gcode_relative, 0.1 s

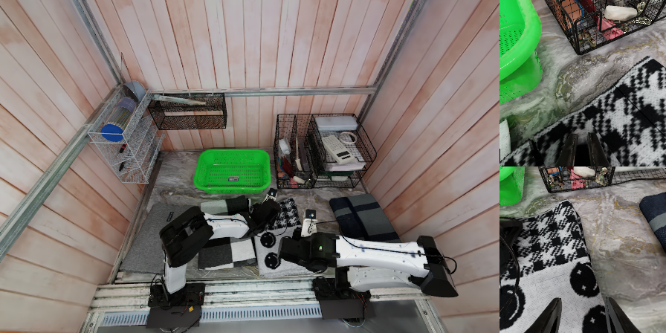R 163 -175 142, 70 -13 -70, -18 -98 1, 40. L 317 -63 65, 71 -33 -62, -46 -89 -6, 9. Camera -128 28 887, 64 -1 -77, -3 -100 -1

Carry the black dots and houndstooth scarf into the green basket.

T1 G91 G1 X-0.3 Y-0.7 Z-5.5 A0.0 B0.0 C0.3 S39.0
T2 G91 G1 X-0.3 Y6.7 Z-0.5 A0.2 B0.0 C1.4 S0.0
